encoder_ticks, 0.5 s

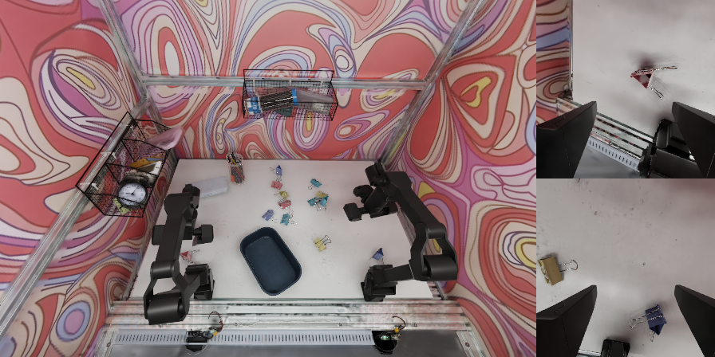R joints 2 78 67 -75 -1 -10, 231 -292 136, 5 2 -100, 22 -98 -1, 71. L joints 7 59 53 -87 -20 -7, 112 377 139, -9 33 -94, 21 -92 -34, 69. Camera -206 81 883, 64 0 -76, 1 -100 1
2074,2941,2811,1190,2035,1930,71,2124,2724,2652,1054,1822,1965,69

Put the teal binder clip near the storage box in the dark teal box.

2396,3187,2976,1318,2017,1810,71,2124,2724,2652,1054,1822,1965,70
